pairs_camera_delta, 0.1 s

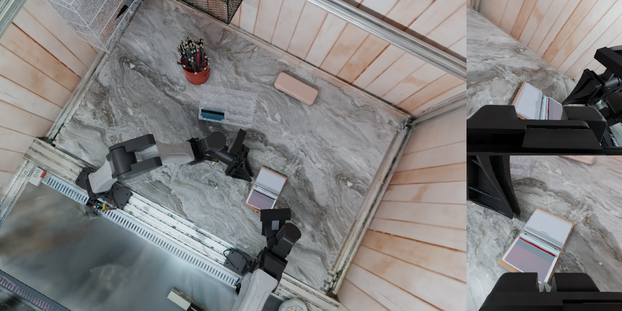R 130 214 1144, -3 -62 79, 100 -4 0, 0. L 57 77 1142, 87 48 13, -29 69 -66, 21. Camera 1182, 0 -13 -99

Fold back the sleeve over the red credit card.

R: position x=-1 y=+3 z=+2 rotation rx=-0.8 ry=-0.6 rz=+0.4 | L: position x=+0 y=+0 z=+3 rotation rx=+0.2 ry=-0.1 rz=+0.0 grip=+1
